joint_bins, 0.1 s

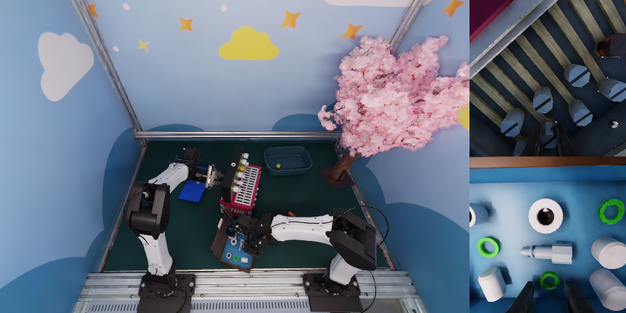R joints 66 99 56 -37 0 -5, 132 -9 22, 6 16 -99, 94 -34 0, 33. L joints -9 108 75 -37 81 -72, 343 79 198, -11 -98 -15, 77 -17 61, 15. Camera -131 65 903, 65 -1 -76, -1 -100 1

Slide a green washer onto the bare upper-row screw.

128 128 128 128 128 128 85 128 128 128 128 128 128 24
